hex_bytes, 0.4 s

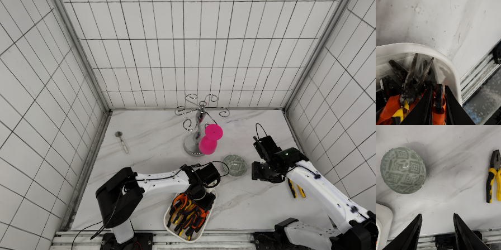R 299 748 355, 4 97 26, 99 0 -14, 53. L 74 833 259, 34 93 -16, 69 -36 -63, 22. Camera 884, -1 76 65, 100 1 0

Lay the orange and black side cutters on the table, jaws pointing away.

80080A7FD7F88008157127DF7FF8088047FA802CE7
